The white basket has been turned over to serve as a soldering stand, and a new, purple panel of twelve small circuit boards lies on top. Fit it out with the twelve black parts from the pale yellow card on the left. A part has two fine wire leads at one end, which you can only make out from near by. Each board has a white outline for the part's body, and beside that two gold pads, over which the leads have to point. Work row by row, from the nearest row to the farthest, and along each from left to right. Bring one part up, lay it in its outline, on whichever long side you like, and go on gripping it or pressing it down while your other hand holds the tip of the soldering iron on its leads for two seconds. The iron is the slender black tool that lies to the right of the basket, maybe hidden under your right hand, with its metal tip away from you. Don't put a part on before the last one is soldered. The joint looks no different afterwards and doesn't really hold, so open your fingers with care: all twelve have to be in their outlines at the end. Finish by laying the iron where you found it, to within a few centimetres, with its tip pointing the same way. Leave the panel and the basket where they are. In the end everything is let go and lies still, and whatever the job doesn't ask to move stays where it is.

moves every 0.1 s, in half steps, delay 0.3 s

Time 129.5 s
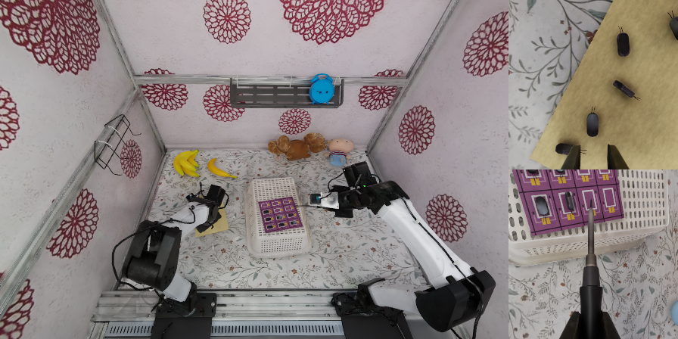C550 R566669352467587536503463593015 L451711355470591529573502569021

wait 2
L498504504
L494510505
L488518507
L485528507
L489536506
L493546498496506501500
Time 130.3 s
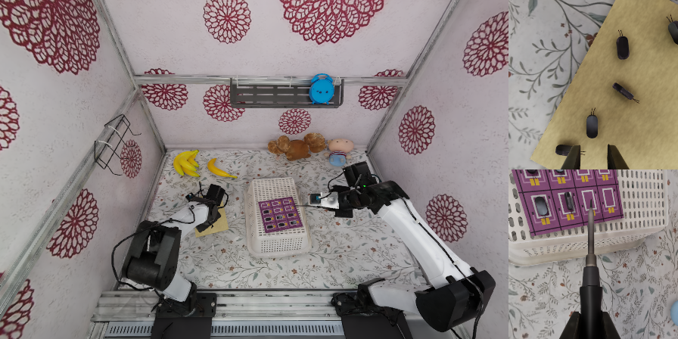C550 R566669352467587536503462593015 L450710356470591530572501570021

L497546492493508501500
L498540491493508501500
L499532493494506499500
L501528492494506499500
L501528489493504501500
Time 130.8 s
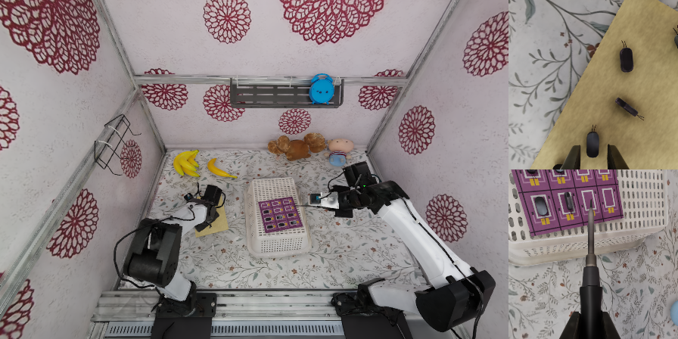C550 R566669352467587536503462593015 L448713358470590531572500570021

L502526486492504499500
L502526486492504499500
L502526486492504499500
L500522487493504501500
L501514492
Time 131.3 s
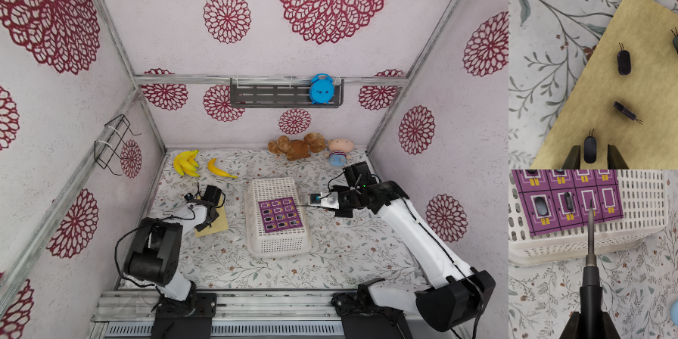C550 R566669352467587536503462593015 L448714359470590532572499569021

L502504499
hold
hold
hold
L500500500500500500487
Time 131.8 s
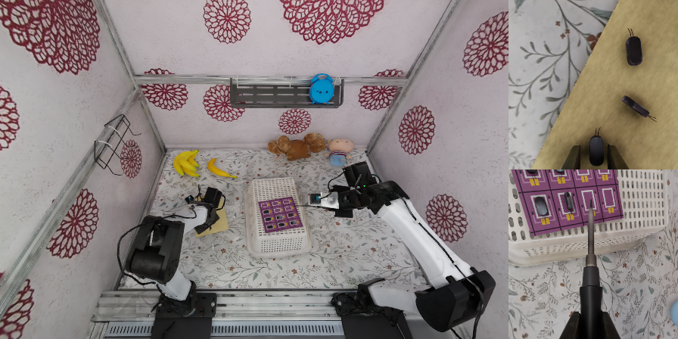C550 R566669352467587536503462593015 L448717357471591530573501568021

L500500500500500500487
L500500500500500500492
hold
hold
hold
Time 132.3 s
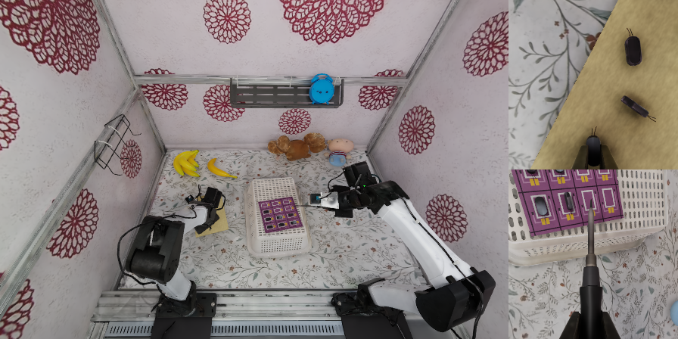C550 R566669352467587536503462593015 L448717357471591530573501568010

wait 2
L500490500
L502478499
L506456498500512500500
L510432500500524500500
L524408504504544499500
L538396506504560499500
L564396504503578500500
L584400500498590501500
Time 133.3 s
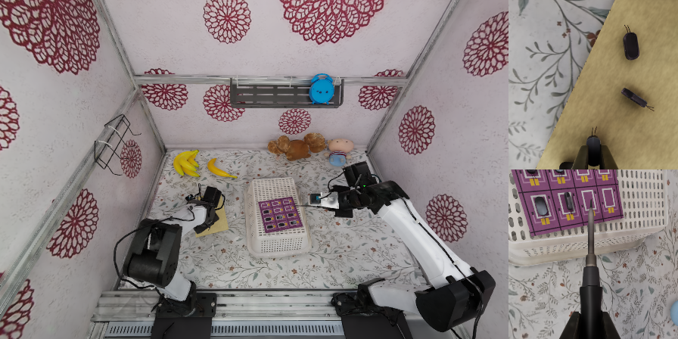C550 R566669352467587536503462593015 L449711356473591531579502561010

L607408498497600502500
L616414496497604502500
L620420495498604501500
L622422494500606500500
R497502500 L626430493502606499500
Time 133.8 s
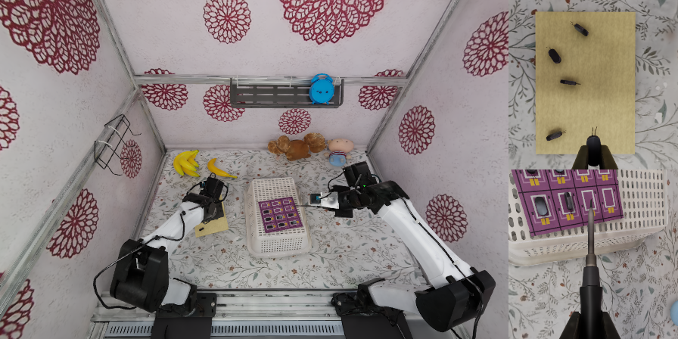C550 R566669352467587536503462593015 L463694358493591541599502513009

R494504499 L631442492500606500500
R487510500 L635458488498606501500
R483514501 L638464489500606500500
R478522502 L634474487500604497500
R474530500 L631480486502600496500
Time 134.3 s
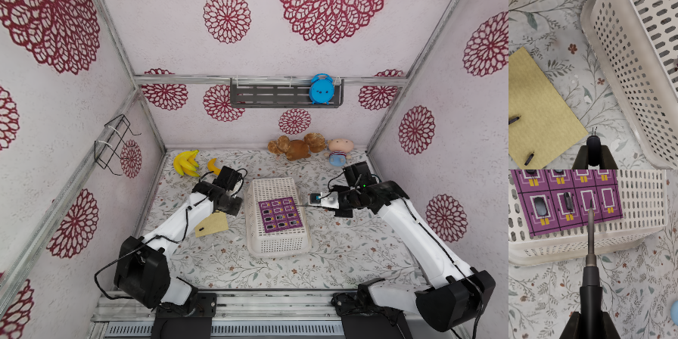C550 R566669353467587537503462593015 L484683359516591538590502457009

R476536498 L619488486502592496500
R479536499 L611492487501586494500
R484530499 L597500488501574494500
R487526500 L588504490502564493500
R489524499 L573510489499544493500
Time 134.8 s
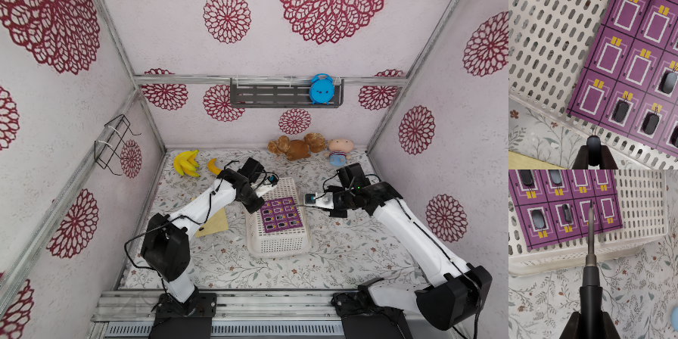C550 R562671353466586537503462592015 L508682359533592521550502413009

R490522497 L564512491501528492500
R495520496 L549508495501516492500
R496518495 L541502501501508492500
R498518494 L532494503503506490500
R499518493 L526488505503504490500
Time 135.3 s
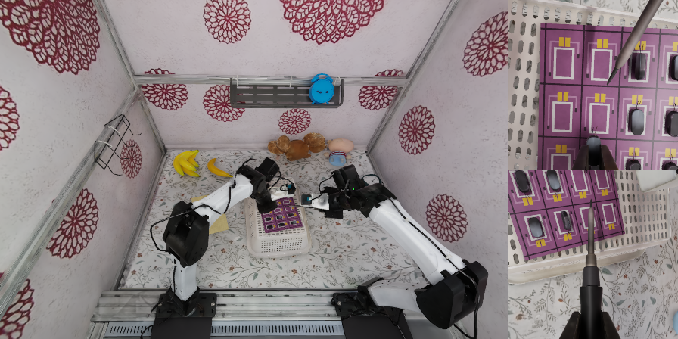C550 R560673354466586538504461592015 L522688358537593509521501402009

R499518493 L524482502503504490500
R499514493 L523482500503504490500
R500508497 L523482500503504490500
L521482501503504490500
L518484501501502492500
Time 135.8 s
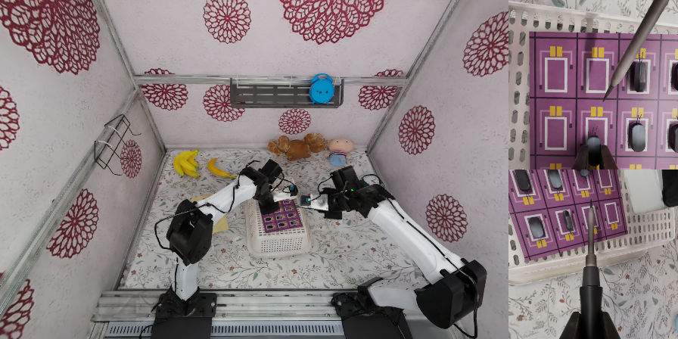C550 R560675354467587537504462593015 L523689359537593509520501402009

L514486502501502494500
L507494499
hold
L499504498
L497504500
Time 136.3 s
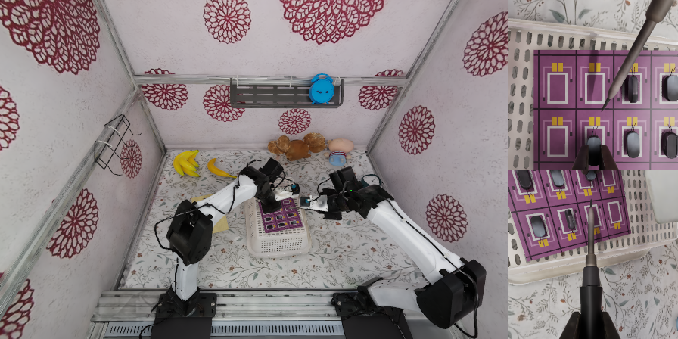C550 R560675353467587537503462593015 L526686359541591509518502402009

L497504500
L497504500
L497502500
hold
hold
hold
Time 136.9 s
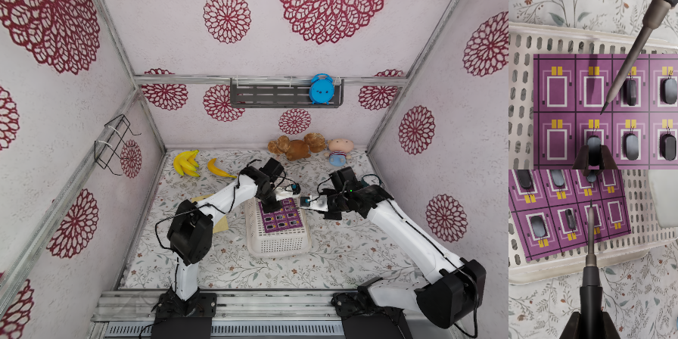C550 R560675353467587537503462593015 L526687359541591509518501402009

hold
R493502501 L494506499
R488506501 L493510501
R488506501 L493510501
R487506503 L494514499
R488506504 L496516498
R488504504 L498516497
R491506505 L499516498
R492506503 L497514500
R494506502 L497514500
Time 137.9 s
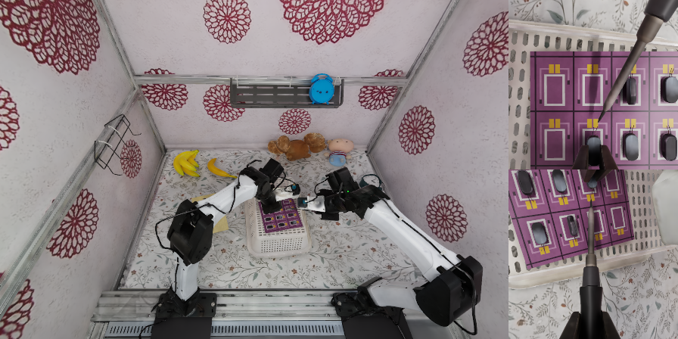C550 R557677354467587536502463593015 L526688358541591508518501402009

R496504501 L497514500
R497502502 L497512500
R497500502 L497510500
L499510498
L499510498
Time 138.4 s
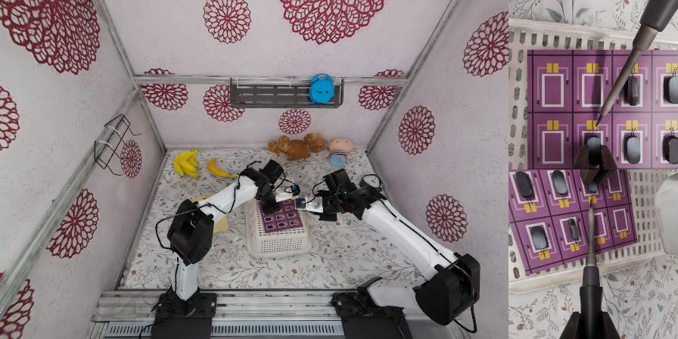C550 R557678354467587536503463593015 L526689358541591508518501402009

L499508498
hold
hold
hold
hold
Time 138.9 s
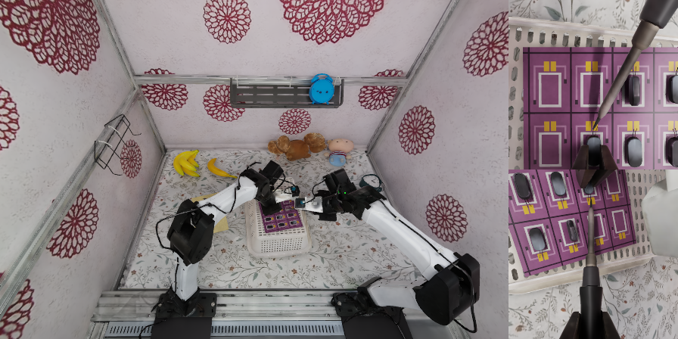C550 R556678354467587537503462593015 L526690358541591508518501402009

hold
R500500500 L496500498
R503500500 L496500498
L496498498
L496498498
L496500498
L496500498
L496498498
L496500498
L496500498
L496500498
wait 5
R502498499
hold
R503498498
R504498499
R504498499
R504498499
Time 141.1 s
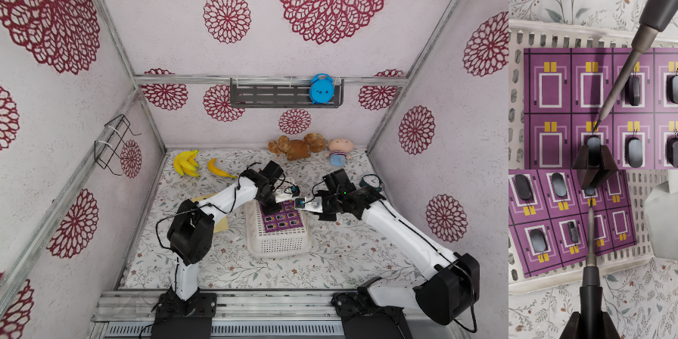C550 R556678354467587537503462593015 L526690359541591509518501402009

hold
hold
hold
hold
hold
hold
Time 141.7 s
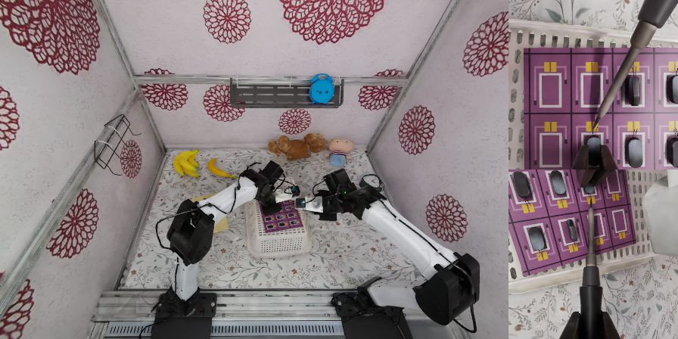C550 R557678354467587537503462593015 L526690359541591509518501402009

hold
hold
hold
hold
hold
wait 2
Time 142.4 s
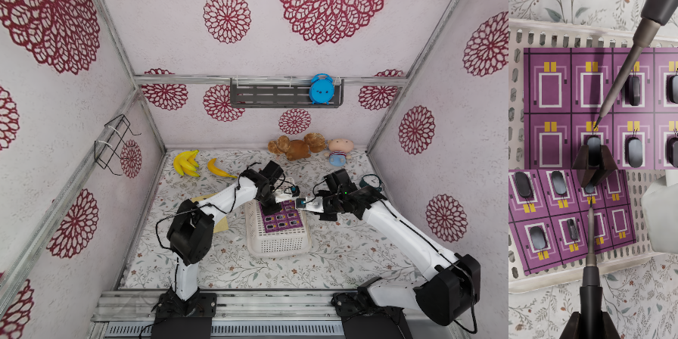C550 R557678354467587536503462593015 L526690358541591508518501402009

hold
hold
hold
hold
hold
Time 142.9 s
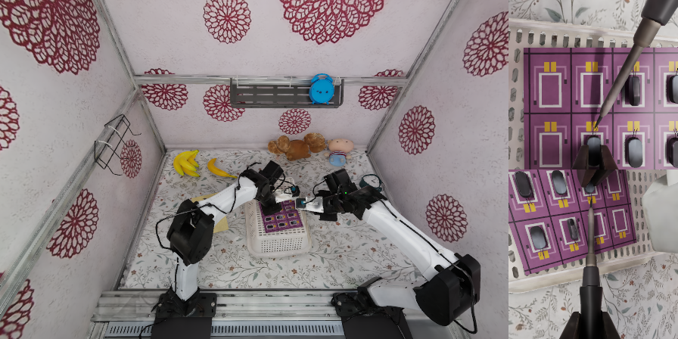C550 R557678354467587536503462593015 L526690358541591508518501402009

hold
hold
hold
hold
hold
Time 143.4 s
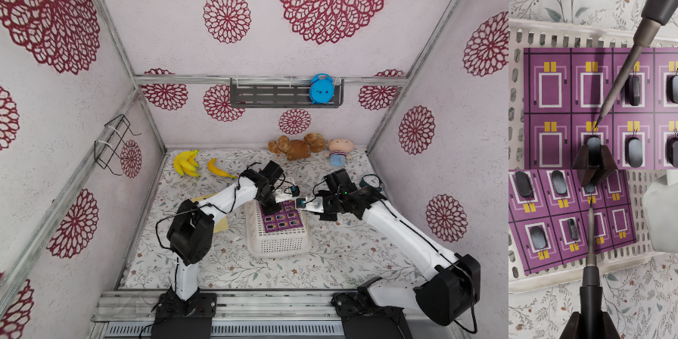C550 R557678354467587536503462593015 L526690358541591508518501402009

hold
hold
hold
hold
hold
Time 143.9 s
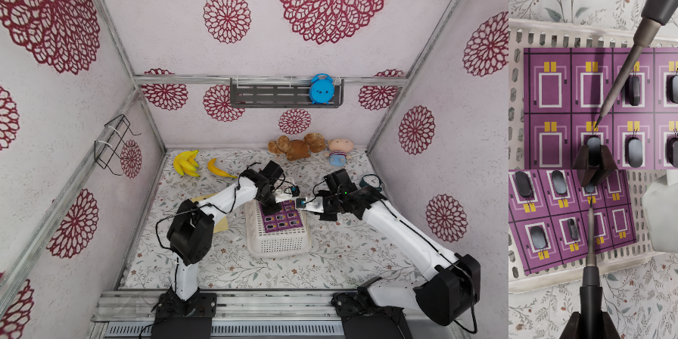C550 R557678354467587536503462593015 L526690358541591508518501402009

hold
R500496500 L500494500502500499513
R502494499 L500492500502500499513
R506488498 L503486500502500499510
R509480498 L507482502
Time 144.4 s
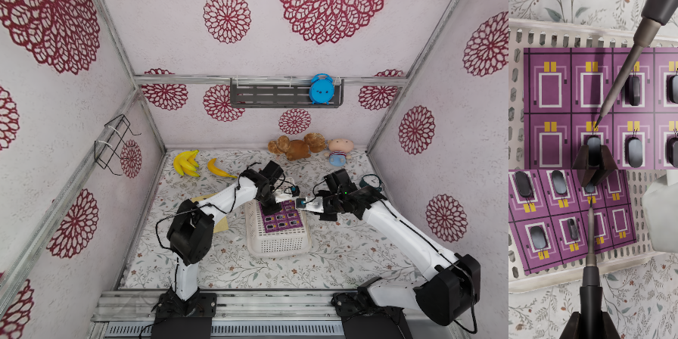C550 R557678354467587536503462593015 L526690358541591508518501402011

R519472498 L510474503
R523464497 L511468504
R538458500 L506450505502502493500
R550456502507498502490 L505434509504502492500
R559460504504496502490 L467430513504502492500
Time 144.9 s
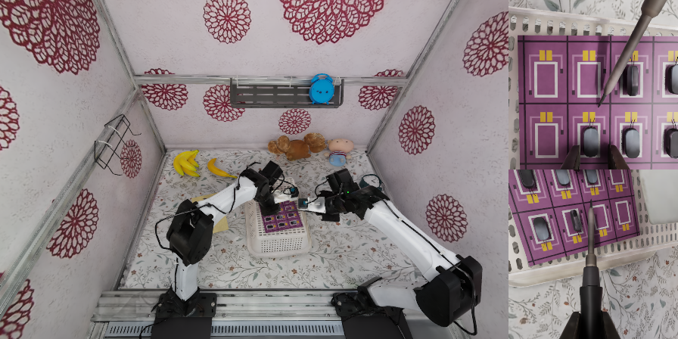C550 R560678353468588535504464593015 L524690357538592507518500402022

R561466503503494500490 L431432516504504492500
R552470505501492502490 L387452515502506493500
R544474501501490502490 L366470513501510492500
R530478499501490502490 L358500507497514492500
R518482501501490502490 L361514507497518492500
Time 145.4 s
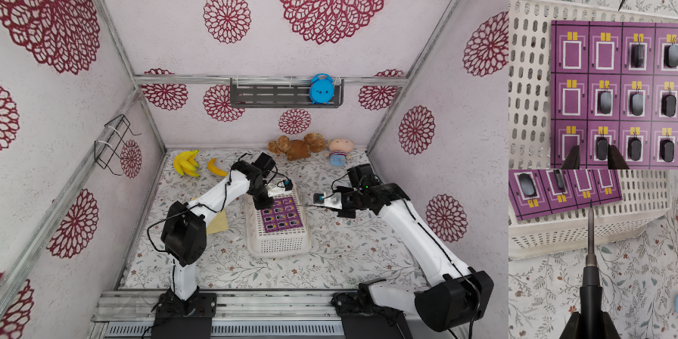C550 R572672354469587538507462592015 L515681361537592509521501402022

R504486499501492502490 L369528508498520491500
R497488500501492502490 L372534508501522489500
R494490502 L378544509504522489500
R494490502 L380548512506522488500
R495490504 L385556516504522489500
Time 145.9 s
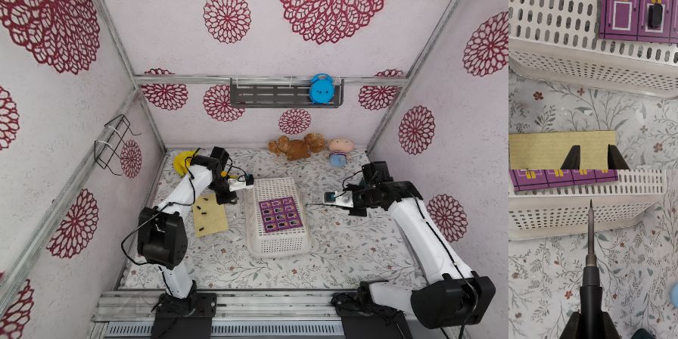C550 R579670354468587537504462592015 L477684365536593507523499403022

R495490504 L388566519504522489500
R496492505 L410580517501522489500
R498496504 L427584517501520489500
L468582517504518489500
L495580519505514491500
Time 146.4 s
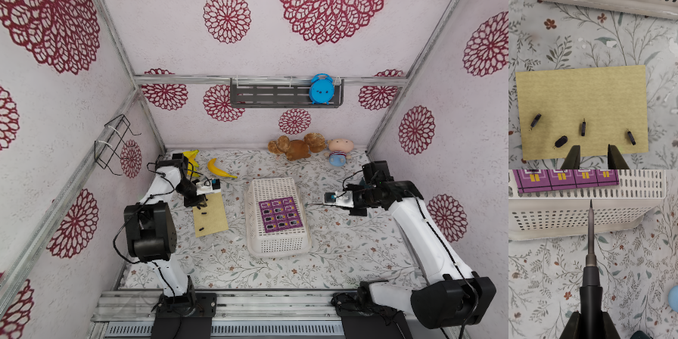C550 R579669354467587538503461592015 L450693367537593507520499402022

L518566516505512491500
L526552520505508491500
L524532522505506491500
L525522519505504491500
L523516513503504490500
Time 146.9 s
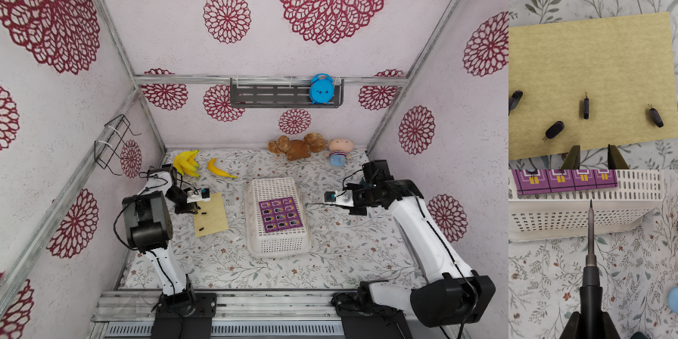C550 R578669355467587537503461592015 L441708367538593503514498401022

L523514510500504490500
L523512507500504490500
L523512507500504490500
L521508507501502492500
L512504506501502494500
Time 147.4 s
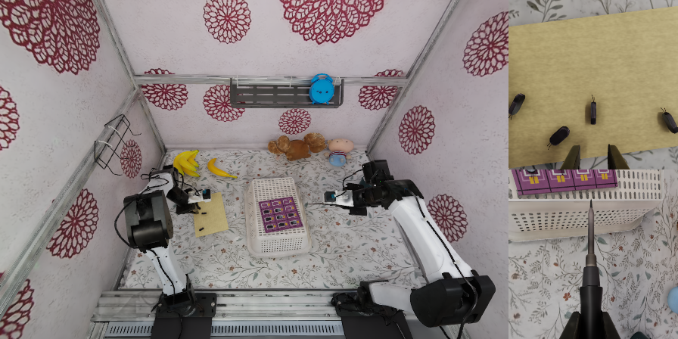C550 R578669355467587537503462592015 L441709369538592505513500401022

L507502502
L503500500
hold
hold
hold
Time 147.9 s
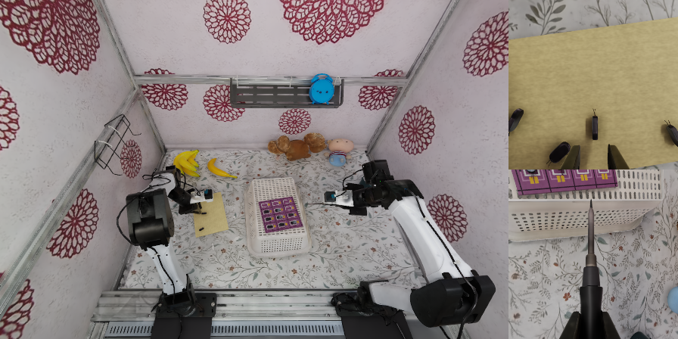C550 R578669355467587537503462592015 L444711369541591504512499401022

L503504500
L506508501
L510518500500498500500
L513526497
L512530496
L507528499499494498500
L504522502500492500500
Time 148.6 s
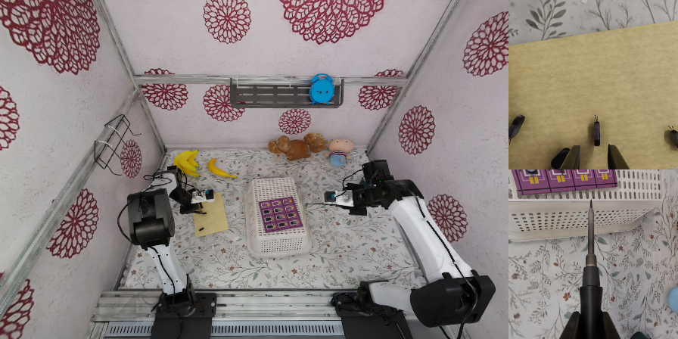C550 R578669355467587537503462592015 L445712370541591505511500401022

L501518502500492500500
L498510501500494500500
L498506501
L498504501
L499504498
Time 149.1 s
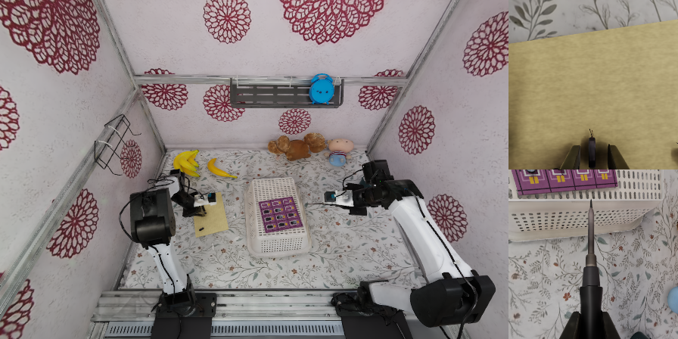C550 R578669355467587537503462592015 L446716369541591505512500401022

L499504498
L500504497
L500504497
hold
hold
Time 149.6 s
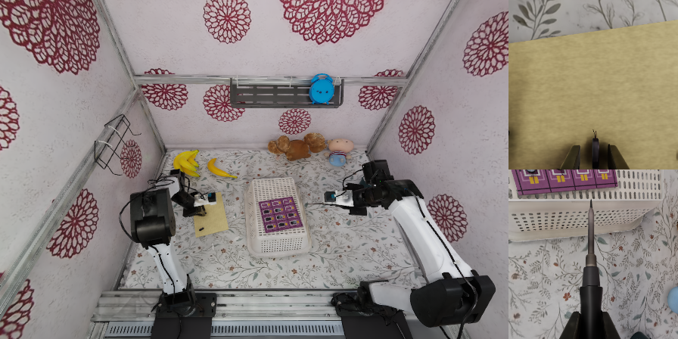C550 R578669355467587537503462592015 L446716370541591506513501401022

hold
hold
L499500498500500500484
L499500498500500500484
L499500498500500500492
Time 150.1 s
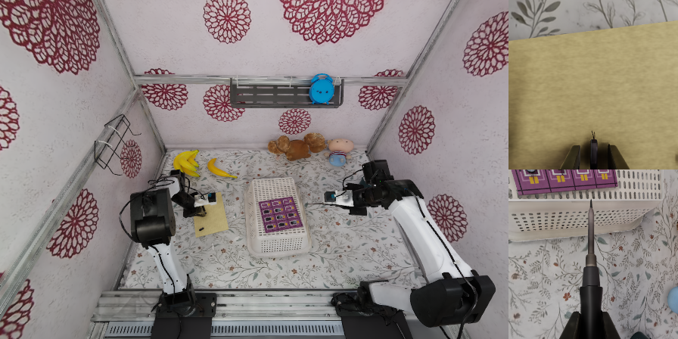C550 R578669355467587537503462592015 L446717369541591506514500401022

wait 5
L498486501
L498474501
L502448499
L504422502
L525390503
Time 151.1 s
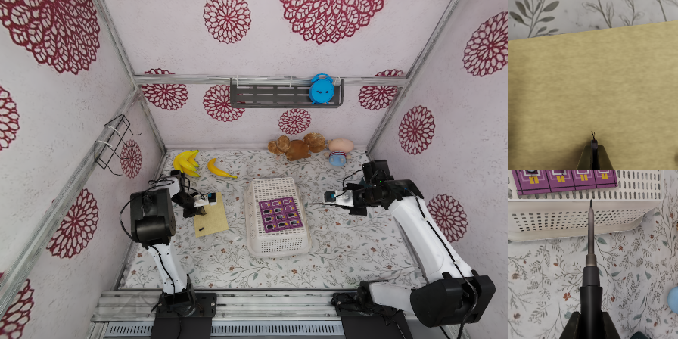C550 R578669355467587537503462592015 L447717369542591505514499401004

L548368500
L591366490503498500500
L619374483
L637388477499492498500
L640396477499488498500
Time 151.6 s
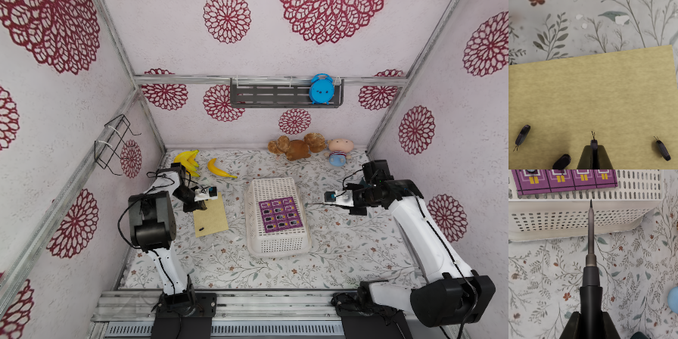C550 R578669355467587537503462592015 L451704370541591505513500401004

R496502501 L642408481500486500500
R493502501 L641414486500484500500
R488506501 L644432489503482500500
R484510502 L644448489504482502500
R477518503 L641468492504482505500
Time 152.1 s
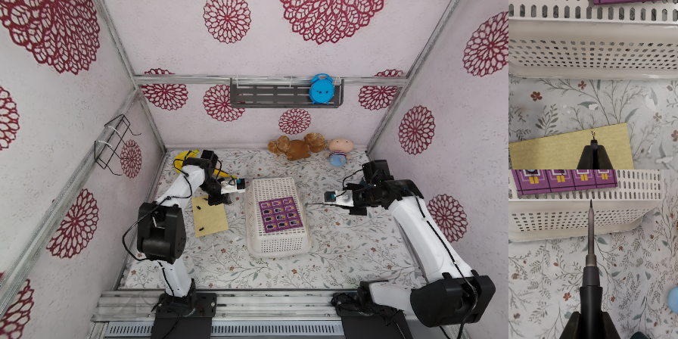C550 R578669355467587537503462592015 L484685365543590503509499400004

R474524502497504500490 L641482499505480504500
R477532503497506500490 L631496512508480504500
R481532502496506498490 L622500517508480504500
R484530502498506497490 L605502524511482501500
R487526503 L593504529513484500500
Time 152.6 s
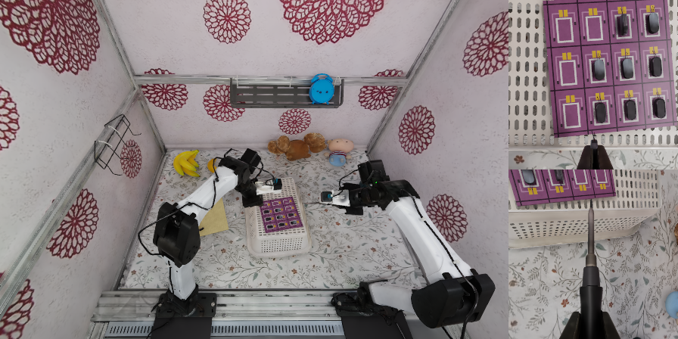C550 R575670355466586538502461592015 L512680358542591501510496401004

R491524502 L571512529513486500500
R494522502 L559514533512488499500
R497520500 L541510534513490497500
R497518500 L534504534513492497500
R498518497 L525494532515494496500
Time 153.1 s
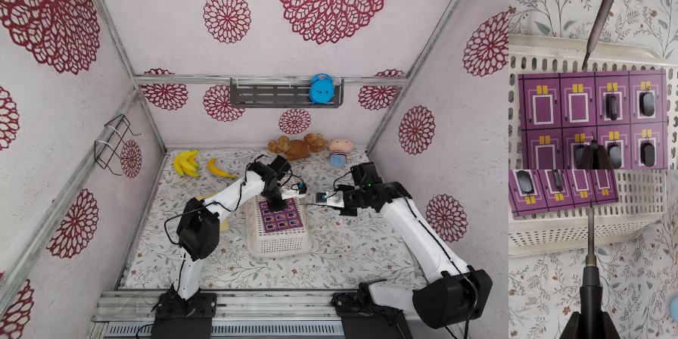C550 R572672356466586538503461592015 L531686357540592501515495401004

R499516496 L519486528515494496500
R499518496 L514484527515496496500
R500514497 L511484524513496497500
R502508499 L511484524514496499500
R500502500 L510484523514496499500
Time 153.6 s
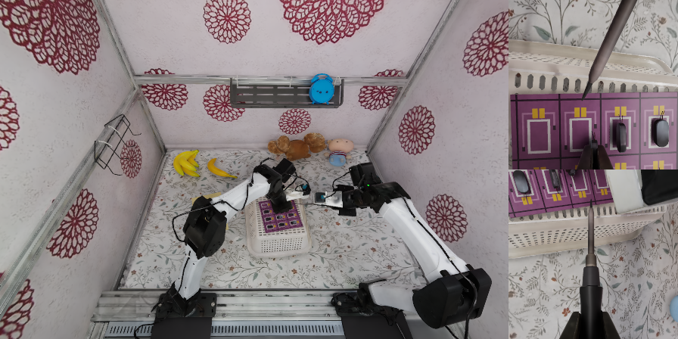C550 R572673356467586538504461592015 L535689358540592502517495402004

L510484520512498499500
L507488515509498498500
L503494510
hold
hold
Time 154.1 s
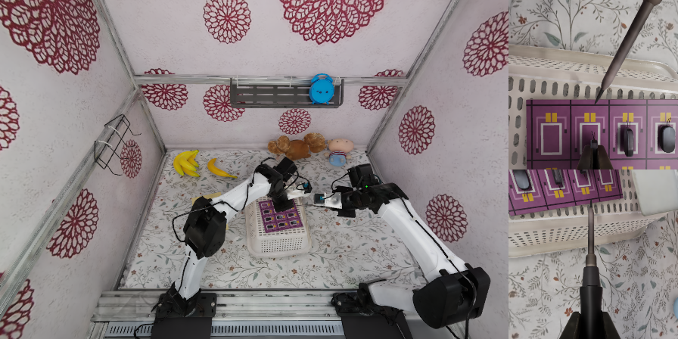C550 R572675356468587538504462592015 L536687361540591508519500402004

hold
L499502496
L499502496
hold
L500502497
L500502497
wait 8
L499504498
L500506497
L502508496
L503506498
L504504499500502497500
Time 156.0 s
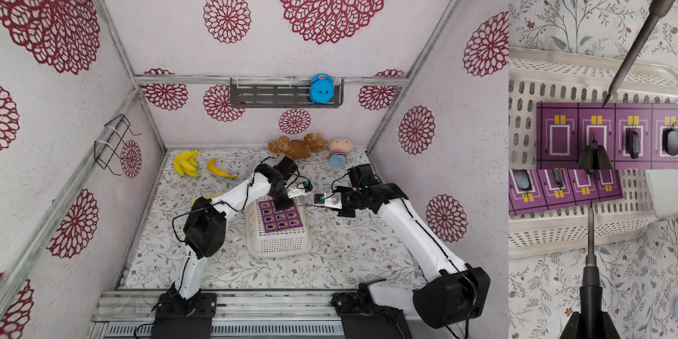C550 R572675356468587538504462592015 L537687361540591509519502402004

L506504501
L503504500
hold
hold
hold
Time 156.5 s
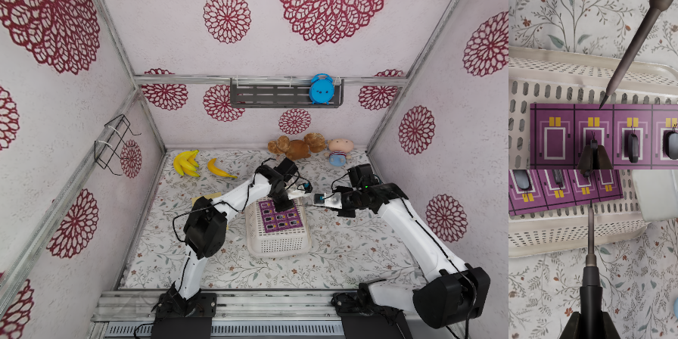C550 R572675356468587538504462592015 L537688361540591509519501402004

hold
hold
hold
hold
hold
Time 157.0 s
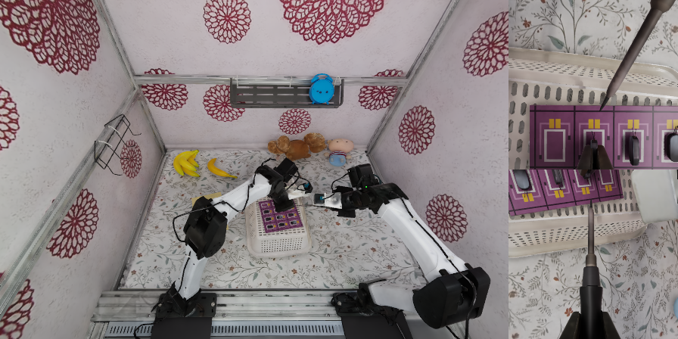C550 R572675356468587538504462592015 L537688361541591509519501402004

hold
R493502501 L498500501
R488506501 L498502501
R488506501
R489506506 L501502502
R487506510 L501502502
R489506511
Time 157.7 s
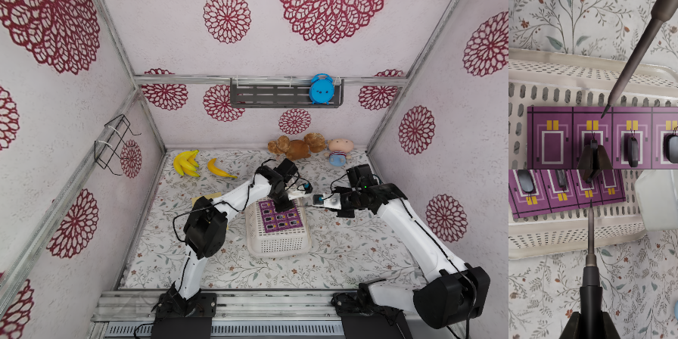C550 R571675355467587537503462593015 L537689361541591508519501402004

R491508512 L500504500
R495510514503504500490 L500504500
R497510512
R497510512
R499506511
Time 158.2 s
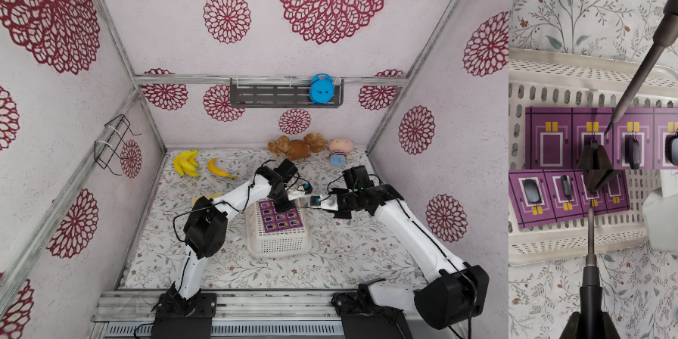C550 R568676355467587536503462593015 L537690361541591508519501402004

R500502513
R501502512
R501502512
R501502512
R500502510
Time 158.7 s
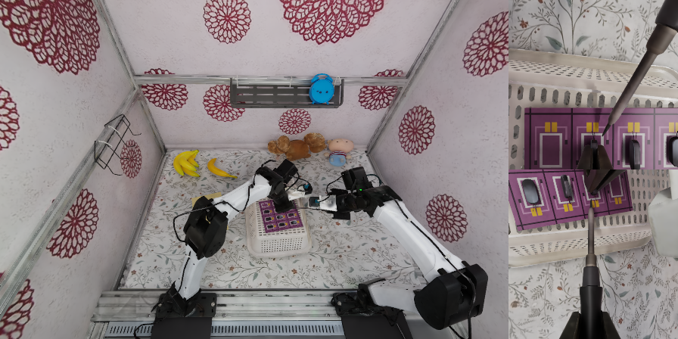C550 R568677355466587536503462593015 L537690361541591508518501402004

R501504507
R501504504
hold
hold
hold
